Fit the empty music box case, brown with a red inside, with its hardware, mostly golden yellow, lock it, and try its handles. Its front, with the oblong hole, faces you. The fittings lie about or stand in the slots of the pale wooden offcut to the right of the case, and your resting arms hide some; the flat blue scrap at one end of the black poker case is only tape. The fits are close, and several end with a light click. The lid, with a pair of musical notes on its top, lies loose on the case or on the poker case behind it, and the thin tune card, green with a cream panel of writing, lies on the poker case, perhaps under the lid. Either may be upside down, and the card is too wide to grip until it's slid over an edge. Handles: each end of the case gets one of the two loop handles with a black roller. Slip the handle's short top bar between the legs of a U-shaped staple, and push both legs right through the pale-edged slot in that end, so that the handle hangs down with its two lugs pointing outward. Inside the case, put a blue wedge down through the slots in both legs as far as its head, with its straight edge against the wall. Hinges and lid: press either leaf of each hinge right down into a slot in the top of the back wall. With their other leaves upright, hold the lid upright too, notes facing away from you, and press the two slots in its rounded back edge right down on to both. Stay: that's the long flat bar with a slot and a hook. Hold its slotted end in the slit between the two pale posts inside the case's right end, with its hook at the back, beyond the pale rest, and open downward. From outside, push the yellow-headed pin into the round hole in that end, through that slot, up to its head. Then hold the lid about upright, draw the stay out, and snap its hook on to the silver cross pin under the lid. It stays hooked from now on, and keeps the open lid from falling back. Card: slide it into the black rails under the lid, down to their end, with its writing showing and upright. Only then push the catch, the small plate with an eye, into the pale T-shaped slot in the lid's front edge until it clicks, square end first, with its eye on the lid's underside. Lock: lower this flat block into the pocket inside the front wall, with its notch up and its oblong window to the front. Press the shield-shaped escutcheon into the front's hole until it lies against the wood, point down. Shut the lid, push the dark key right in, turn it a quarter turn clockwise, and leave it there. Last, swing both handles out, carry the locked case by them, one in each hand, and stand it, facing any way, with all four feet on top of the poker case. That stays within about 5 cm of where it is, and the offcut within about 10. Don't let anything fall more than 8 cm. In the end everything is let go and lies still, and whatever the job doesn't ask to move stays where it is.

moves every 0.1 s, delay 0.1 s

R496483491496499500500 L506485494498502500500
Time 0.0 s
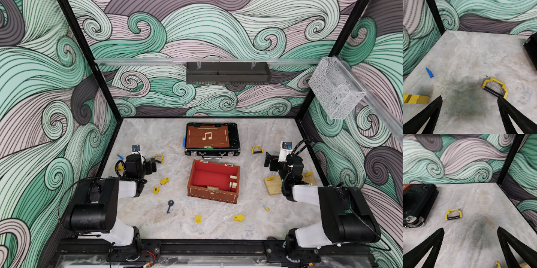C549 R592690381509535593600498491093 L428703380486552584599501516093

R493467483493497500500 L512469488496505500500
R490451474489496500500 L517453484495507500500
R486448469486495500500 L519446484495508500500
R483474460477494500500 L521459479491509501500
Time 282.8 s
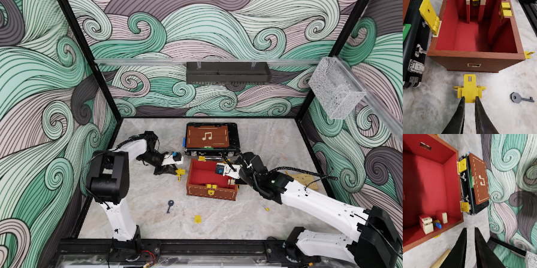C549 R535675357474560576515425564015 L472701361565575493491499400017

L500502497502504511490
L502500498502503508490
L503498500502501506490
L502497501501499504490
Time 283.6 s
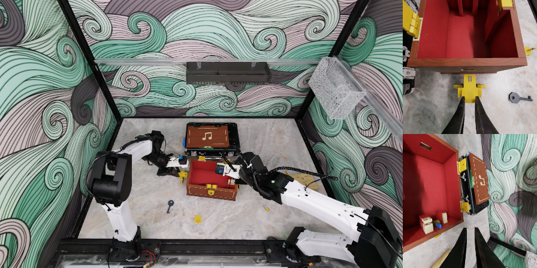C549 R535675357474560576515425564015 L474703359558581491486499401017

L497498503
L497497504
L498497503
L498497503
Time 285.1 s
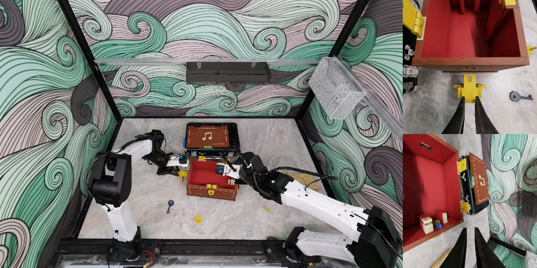C549 R535675357474560576515425564015 L474702360556582492487499401017

L504502499
L503502499
L502502499
L502502499
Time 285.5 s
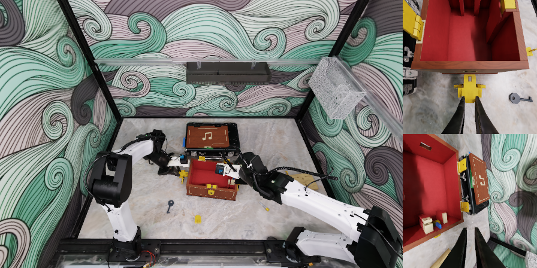C549 R535675357474560576515425564015 L475702360556582492487499401017

L501503499
L501503498
L500503497
L500503497
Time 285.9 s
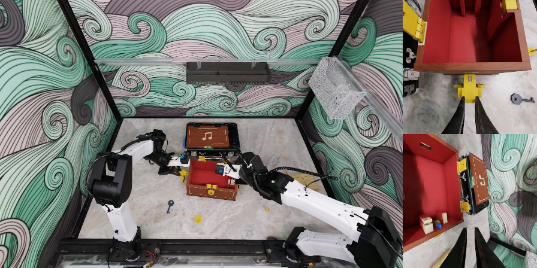C549 R535675357474560576515425564015 L476702360556582493487500401017

L500501498
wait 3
L502500500
L503500500
L505500500
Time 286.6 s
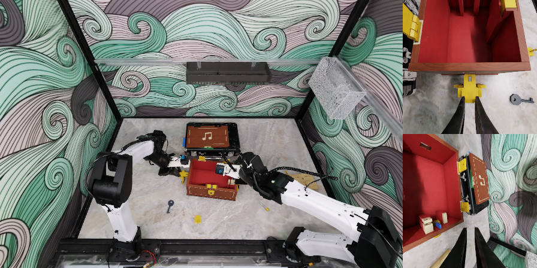C549 R535675357474560576515425564015 L476703360556582492486500401017

L505500500
L507500500
L508500500
L509500500
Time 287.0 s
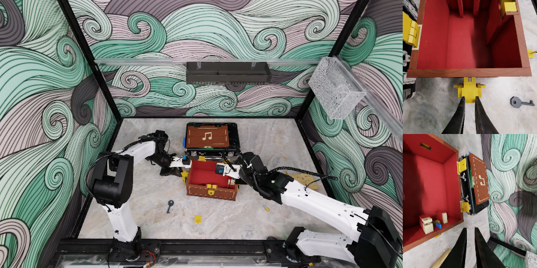C549 R535675357474560576515425564015 L478703359556582492486500401017

L509500499
L509500499
L508500499
L506500500
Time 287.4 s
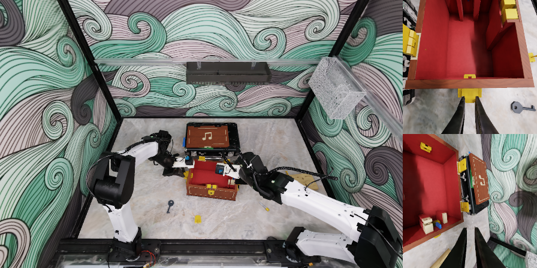C549 R535675357474560576515425564015 L481703359556582492486500401017

L503500500
hold
hold
hold
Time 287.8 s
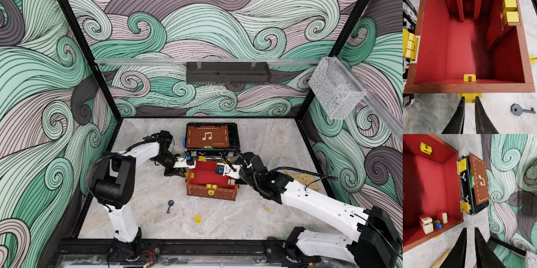C549 R535675357474560576515425564015 L482703359556583492487499401017

L499500501500499499514
L498501501500498498513
L498501501500499498511
L498502500
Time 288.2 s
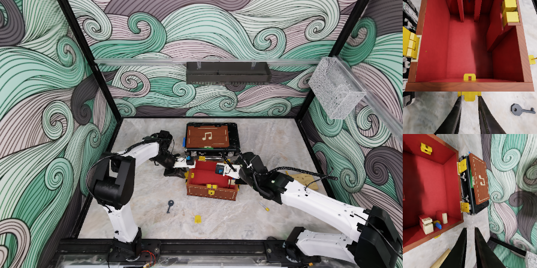C549 R535675357474560576515425564015 L482703359556582493487500401028

L494493501
L488485501
L483477502
L481470504
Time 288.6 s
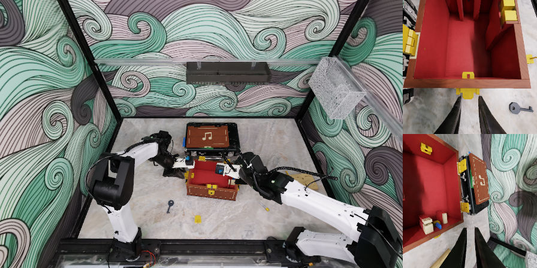C549 R535675357474560576515425564015 L480702358556583492488499401028

L477477508499493501500
L473488508497487504500
L469498510495481506500
L465503513494477509500
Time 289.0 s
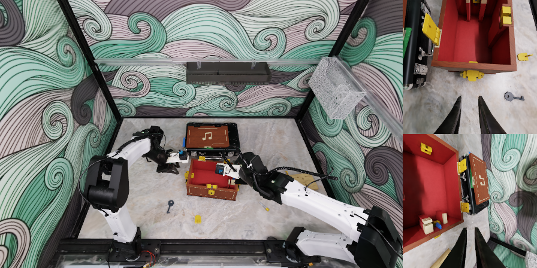C549 R535675357474560576515425564015 L473695361556583497495499400028

L463505514494474510500
L463507515495473510500
L462507515495472509500
L462508516496472509500
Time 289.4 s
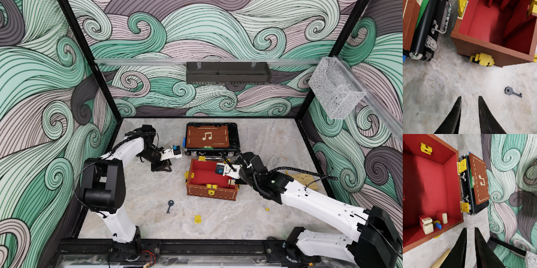C549 R535675357474560576515425564015 L464696364548587505519494402028

L462507516497471508500
L462507516497471508500
L462507516498471508500
L462506518499471508500
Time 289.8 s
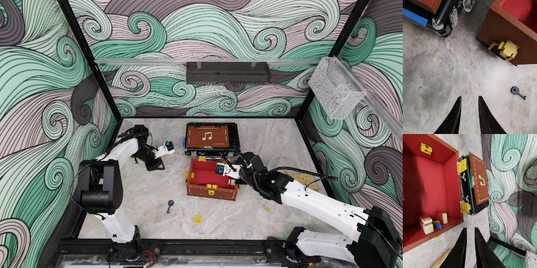C549 R535675357474560576515425564015 L454698368540591513545493411028

L462507518499471507500
L461506518500470507500
L461506518501470506500
L461506517501470506500
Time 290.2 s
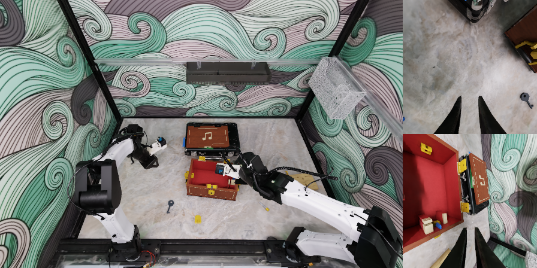C549 R535675357474560576515425564015 L445699372529593521568495427028

L461505518502470506500
L461504519502470505500
L460505518503469505500
L460507518503469505500
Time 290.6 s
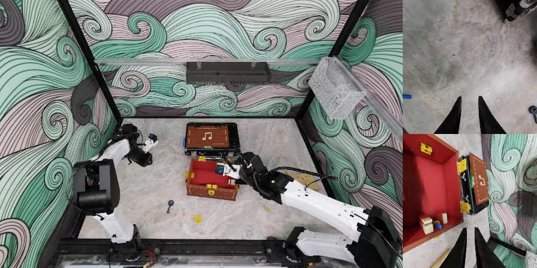C549 R535675357474560576515425564015 L436700376519594528586499448028

L460508517503469505500
L460509518503469504500
L459510517504469504496
L459512517504469503500
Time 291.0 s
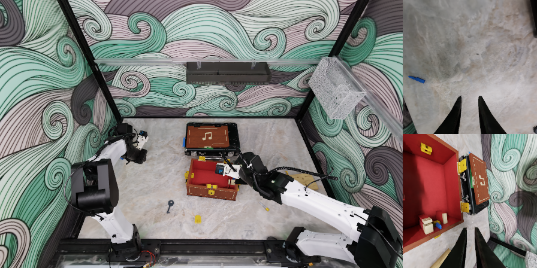C549 R535675357474560576515425564015 L427700380507593535597503474028

L459513517504469503500
L459513517504469503500
L458513517505469503500
L458511517506469503500
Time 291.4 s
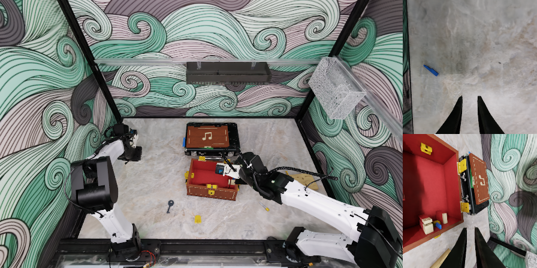C549 R535675357474560576515425564015 L418702384496592539600504502025

L457509518508469504500
L457508519508469504500
L457507519509469504500
L456506519509469503500
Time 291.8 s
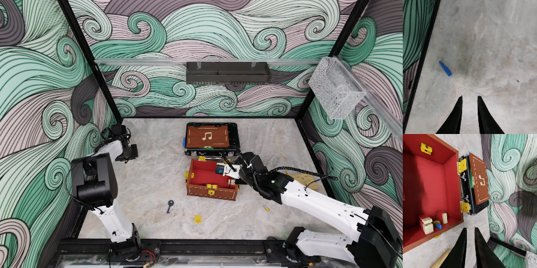C549 R535675357474560576515425564015 L410705387484590541596504528025

L456503520511470504500
L458501521511472504500
L463500519510477505500
L468503517507483504500
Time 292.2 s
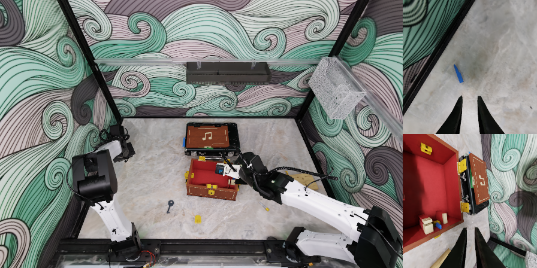C549 R535675357474560576515425564015 L402707390474587541586501552025

L472505514506487504500
L475506512504490504500
L477507511503492504500
L478507511503493504500
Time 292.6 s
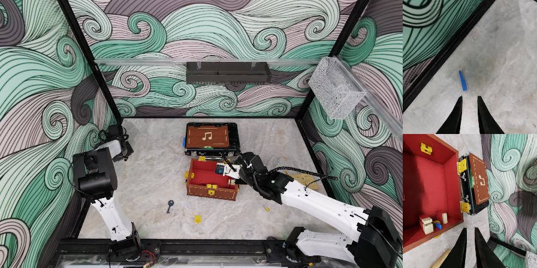C549 R535675357474560576515425564015 L398708392470586542580499560025

L478507511503494505500
L478507511503494505500
L480505510502495505500
L482503508502495504500
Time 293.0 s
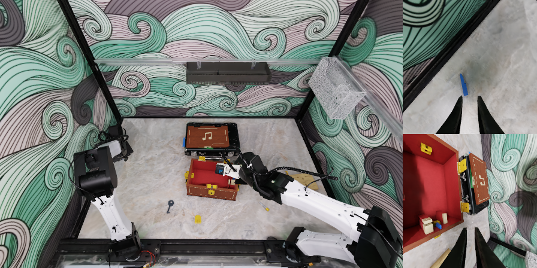C549 R535675357474560576515425564015 L396710393469585542579499562025

L483501508502496504500
L483501507502496504500
L483501507502496504500
L484501507502496504500
L486501506501497504500
